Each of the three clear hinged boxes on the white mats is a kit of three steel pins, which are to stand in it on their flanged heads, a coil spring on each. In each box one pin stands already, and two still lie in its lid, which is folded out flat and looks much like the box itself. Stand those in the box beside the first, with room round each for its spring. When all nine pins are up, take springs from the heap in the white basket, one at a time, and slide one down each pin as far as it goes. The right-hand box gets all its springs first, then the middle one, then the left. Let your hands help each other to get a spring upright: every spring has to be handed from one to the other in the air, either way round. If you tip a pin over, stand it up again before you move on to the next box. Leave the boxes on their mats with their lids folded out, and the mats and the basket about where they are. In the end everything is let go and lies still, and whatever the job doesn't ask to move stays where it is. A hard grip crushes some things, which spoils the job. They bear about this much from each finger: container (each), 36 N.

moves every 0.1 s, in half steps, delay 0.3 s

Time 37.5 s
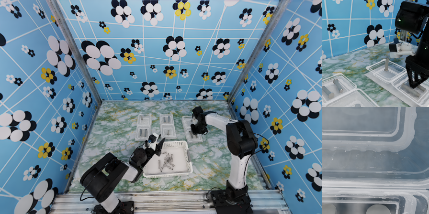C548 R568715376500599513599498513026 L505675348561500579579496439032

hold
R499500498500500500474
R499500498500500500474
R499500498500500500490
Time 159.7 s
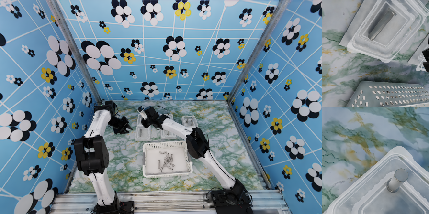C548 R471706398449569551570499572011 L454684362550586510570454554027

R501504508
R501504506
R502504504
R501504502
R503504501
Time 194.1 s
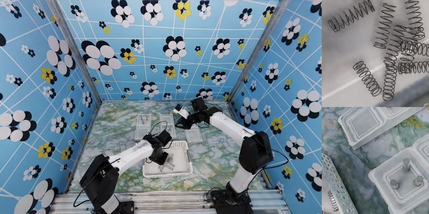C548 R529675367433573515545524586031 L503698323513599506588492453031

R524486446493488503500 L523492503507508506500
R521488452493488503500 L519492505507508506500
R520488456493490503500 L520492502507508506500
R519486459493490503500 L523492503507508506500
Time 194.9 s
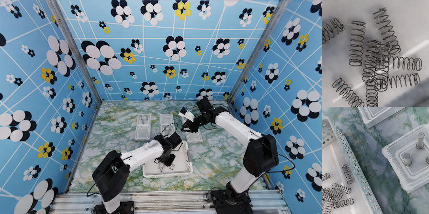C548 R537675360434575506540529587031 L511699322507599507583498444031

R504486470496494506500 L509490505505504502500
R503486472498496505500 L507488506505504502500
R503486472498496505500 L509488505504504500500
R504486474498496505500 L509490505504504500500
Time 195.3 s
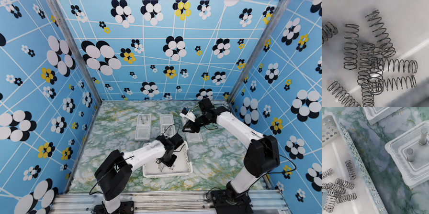C548 R538674359433574505539529587031 L512700322506600507582499443031

R504488479498496505500 L506492504
R503494486 L503496501
R502502490
R500504496
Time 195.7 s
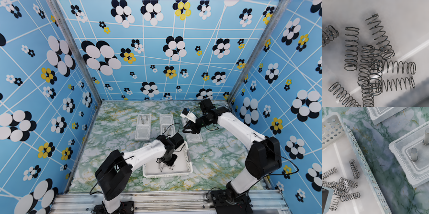C548 R538672357432573504537530588031 L513698323507599508582499443031

hold
hold
hold
L502512504
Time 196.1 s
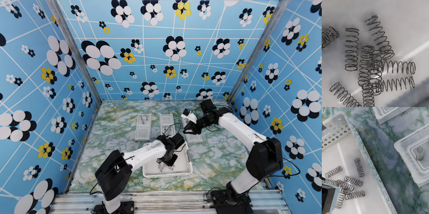C548 R538672355431573502536531588031 L513698323506599509582500442031

L504526509
L505540511502498499500
L503546512
L500546509
L499540507
L498536505
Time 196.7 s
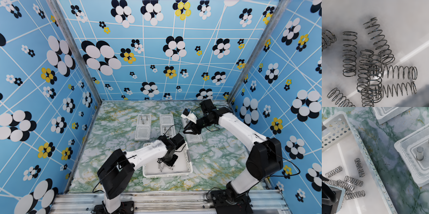C548 R538672355431572502536531588031 L513702324506599509581501442031

L500532504
L496530502
L496528500
L494526501
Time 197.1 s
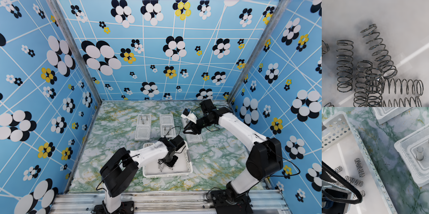C548 R538672355431572502536531588031 L514706324506599509581501442031

L494524501
L493522499
L493520499
L492518497
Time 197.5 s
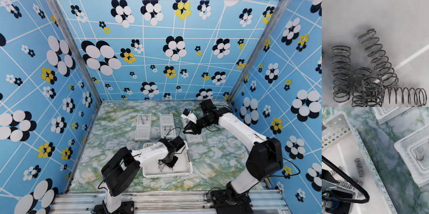C548 R538672355431572502536531588031 L514708324506599509581500442031

L492516497
L490514498
L490514498
L489514496
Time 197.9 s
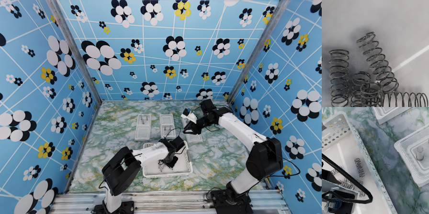C548 R538672355431572502536531588031 L515709325506599510581500442031

L492512497
L496506500
hold
hold
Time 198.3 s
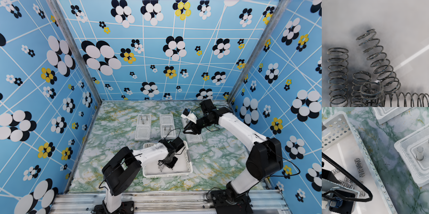C548 R538672355431572503536531588031 L514711324506599509581501442031

hold
hold
hold
hold
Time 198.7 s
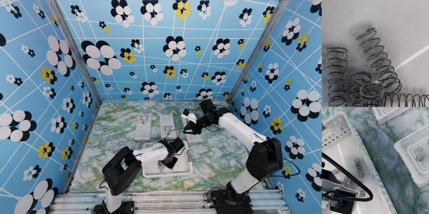C548 R538672356431572503536531588031 L514711324506599509581501442031

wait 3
L497500499498500501469
L500500500498500501469
L500500500499500498486
L504500498499500498486
L504500498499500498486
L504492498501500497490
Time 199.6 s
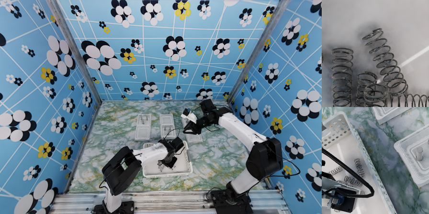C548 R538672356431572503536531588031 L513711325505599510582501442015

L504486500
L510466502507502491490
L513446505512502486490
L518418507516502478490
L519396509521502473490
L516410506518502477490
L513414505518502477490
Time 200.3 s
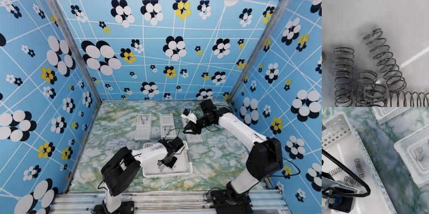C548 R538672356431572503536531588031 L514709325508599511582500442015

L513414505518502477490
L513418505518502477490
L524426525521502469490
L532438543525502461490
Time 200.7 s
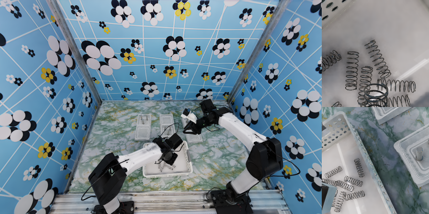C548 R538672356431573503536531588031 L515695326519596521581496442015

L540462568527504456490
L547474584531504450490
L548472571527506458490
L551458574533510455490
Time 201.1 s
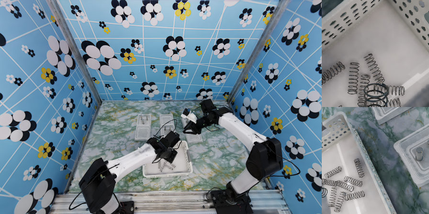C548 R538672356431572503536531588031 L516689330531591529581490443015

L554448579537512454490
L542442587540512452490
L535436587545512452490
L528424579549514453490
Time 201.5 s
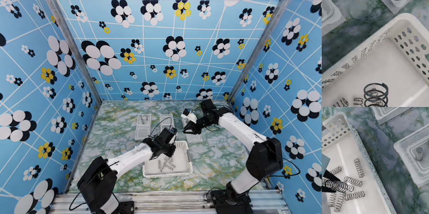C548 R538672356431572503536531588031 L520688341547580538579482441015

L523416573554516453490
R488504503 L512428562557516456490
R476506506 L505440557560516457490
R467510510 L502458540554516464490
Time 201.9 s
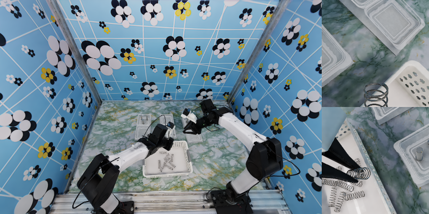C548 R538672356431572503536531588031 L520685352561563549574478437015

R461514510 L505460533550514470490
R464516511 L510452524547514473490
R468514512 L511450519542512477490
R474510511 L509452516538510481490
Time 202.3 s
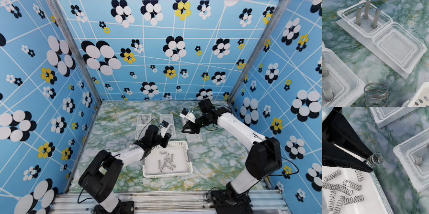C548 R535673357431572503536530588031 L517687358570546556569479431015

R477510508 L507456512532508484490
R479510507 L506462508529506485490
R479510507 L503466507527506486490
R477510508 L501470508523506488490
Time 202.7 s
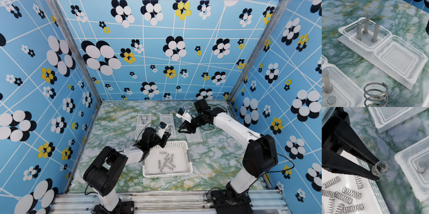C548 R531674358431572503536530588031 L516686360573535558566482427015

R483510505 L503470507522506490490
R488508503 L506466504520506491490
R492508501 L507466501517506493490
R494508501 L506470499515504494490
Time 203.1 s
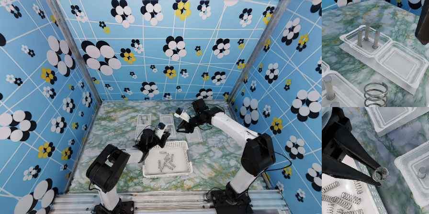C548 R528674359431572504536530588031 L516686361575529559565485426015

R494508501 L506472499513504494490
R494508501 L506472499513504494490
R496508500 L505476502511504495490
R497504499 L504482500507502497490
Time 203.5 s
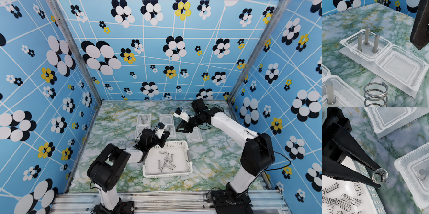C548 R528674359431572504537530588031 L516685361576526560564486425015

L503490501
L501494502
hold
hold
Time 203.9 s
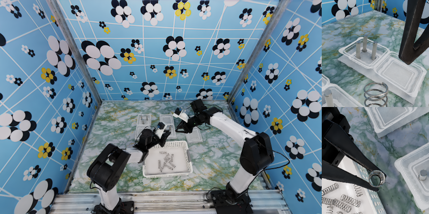C548 R527675359431573503537531588031 L516683362577522560563488423015

hold
R492502501
R484504503
R473508507498500501500
R468510512
R469508514496500502500
R479504511
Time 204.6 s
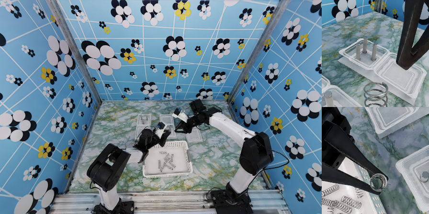C548 R525676359431573502536531588031 L516683362577522560563488423015

R482500510
R484498509
R482498508
R485500506
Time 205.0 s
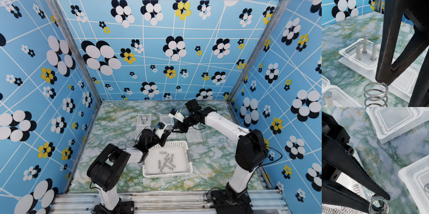C548 R521678361431573501536533587031 L516683362577522560563488423015

R488500507
R486500508
R489500509 L500496500
R490500507 L500496500
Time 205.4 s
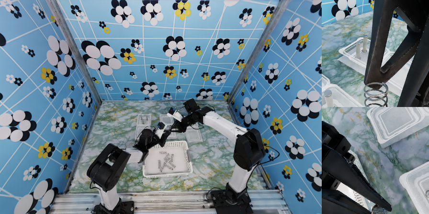C548 R519678361431572501536533587031 L516683362577523559563488423015

R495500504 L500496500
R498498505 L500496500
R500500504 L500496500
L500496500
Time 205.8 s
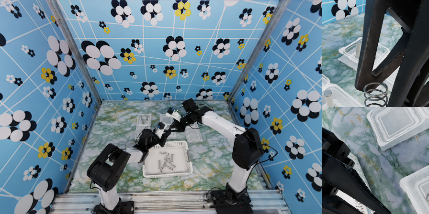C548 R517678362431572501536533587031 L516683361577523559563488423015

L500496500
L500496500
hold
hold
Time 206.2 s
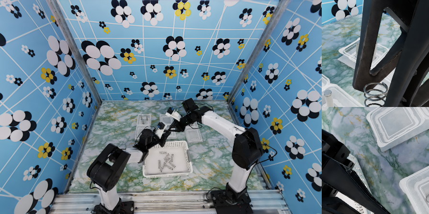C548 R517678362431572501536533587031 L516683361577523559563488423015

R501498502501500502468
R500500500500500500468
R500498500501500502485
R500500500500500500485
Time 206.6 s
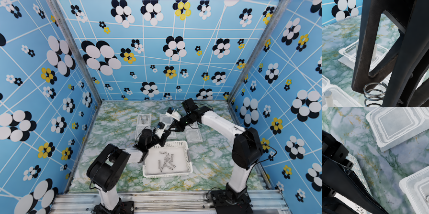C548 R517678362431572501536533587015 L516682361577522559563488423015

R500500500500500500486
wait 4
L500500500500500500514
L500500500500500500513
L499500498500500500519
L498500496500500500509
L490498491500500500505
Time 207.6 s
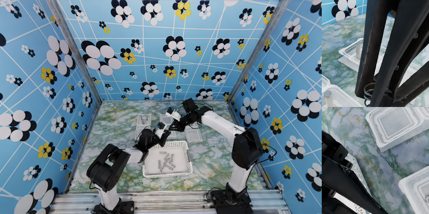C548 R517678362431572501536533587015 L516682362577522560563488423021

L482496484
R506502504503502497490 L468498470499502503500
R514504512506502493490 L457504460496506506500
R531508526514504483490 L461512451496514515500
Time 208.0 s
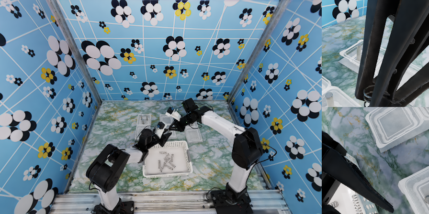C548 R517677362431572502536533587015 L516681361577521560563489423035

R545510537521506473490 L474520444495524524500
R558514549529508466490 L489532435493534534500
R570520555530510459490 L494546431491542539500
R577524556531510456490 L499552426489546544500
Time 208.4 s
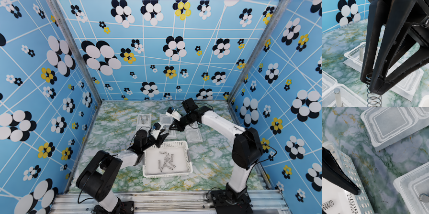C548 R519678365434575507539526588015 L510676357578521559561493421035

R577522556532510453490 L499546428490546543500
R579522557532510453490 L501540426490548543495
R577520558534510453490 L499538422490548543495
R579518562535510454490 L498540420489548544500
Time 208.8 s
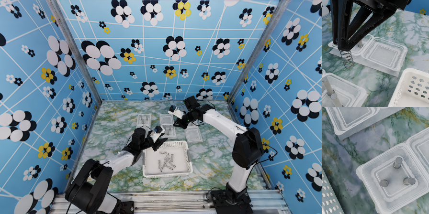C548 R527680372447583520546508589015 L510677350582534547549501413035

R578518564537510454490 L496542415489548544500
R580520564537510454490 L494540411489550544500
R581526561534510453490 L493538409488550542500
R561524541524508464490 L491532428488538532500
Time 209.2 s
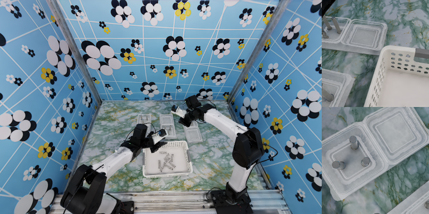C548 R538681382468587538549480585015 L510678342580552530528511405031

R556520539521506469490 L488534433487534530500
R551518537520506472490 L488536438487530530500
R550520535519506472490 L492530440489530529500
R540518526515506478490 L491530454488522523500
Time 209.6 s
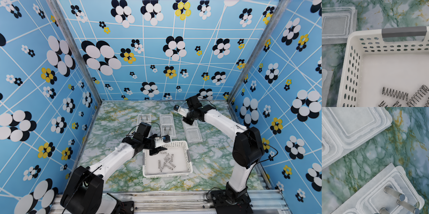C548 R546683389485584551547461579015 L511679334575564515508514401031

R536520522512504482490 L488532457486520523500
R533520516509502485490 L489534459486518523500
R533520516507502486490 L491528460487518521500
R531520515505502487490 L492528462488518518500
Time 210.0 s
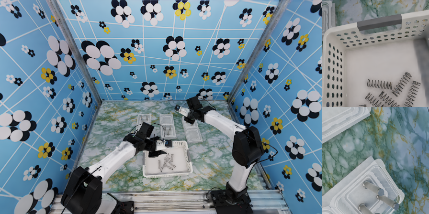C548 R550684393492581557545451575015 L511679330570571508496515401031

R527520512504502489490 L491526465486516519500
R522520506502502490490 L494526470487512516500
R523522503501502493490 L493524468487512516500
R524524505499502494490 L492524466487514516500
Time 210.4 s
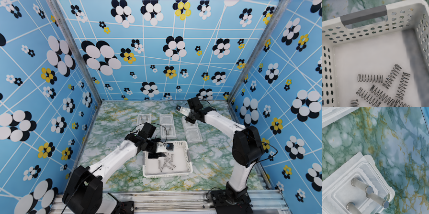C548 R553685396496579561543447573015 L511680326565576503488514402031

R521522504499502494490 L493522468487512514500
R518520501 L493522475488510512500
R513518499 L492522477487506510500
R512516497 L494520481486504508500
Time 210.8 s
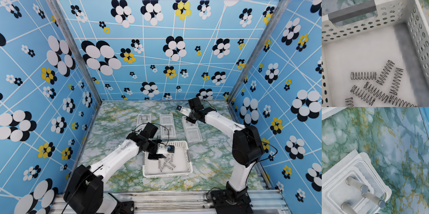C548 R555686397497579562543445572015 L511680324561579500482514403031

R512516497 L495520483487504506500
R511516495 L497518482487504506500
R509514496 L497516484489504505500
R506508499 L499508487492502501500
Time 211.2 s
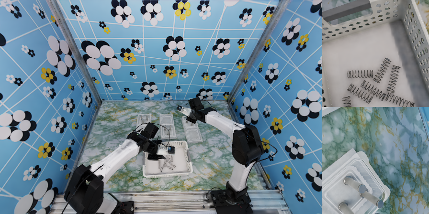C548 R556687397498579562542445572015 L511681323559581499481512403031

R504502500 L500502491
L502498495
L503498497
hold
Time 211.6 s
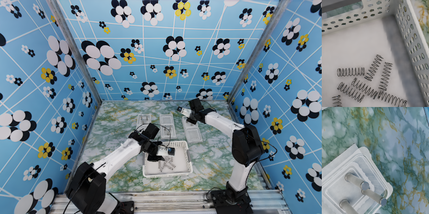C548 R557688397499579561541445572015 L510684322557582495480508402031

hold
hold
hold
hold
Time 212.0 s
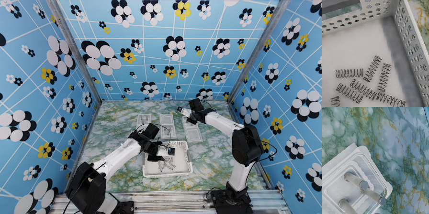C548 R557689397500579561541444572015 L510683321558581494479507402031

R500504504 L498512501500504504500
R500510511503498501490 L498522501501508508500
R502522521 L498548501501516517500
R502534525505498502490 L496564502501522523500
R500532524 L495558504503520523500
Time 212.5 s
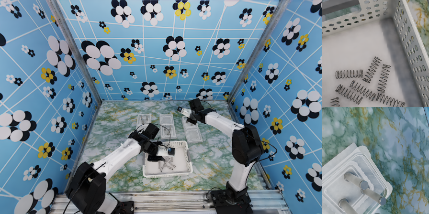C548 R557688397500579562541444572015 L511684321557582493478507403031

R497524519 L492550506506520519500
R495510518505496502490 L490540507508518518500
R496506515505496502490 L491538508507516517500
R495508513 L492536506505514517500
